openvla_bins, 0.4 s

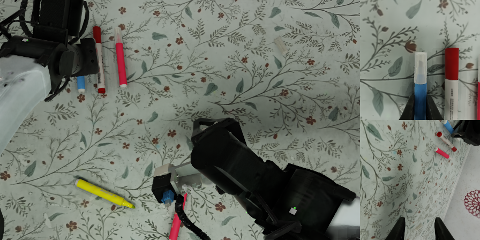R 40 24 629, -34 -37 87, -35 -80 -48, 35. L -206 -125 787, -6 -16 98, 99 -12 4, 14. Camera 750, 0 -26 -97

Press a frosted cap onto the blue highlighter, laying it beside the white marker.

128 128 128 128 128 128 100 128 128 128 128 128 128 0
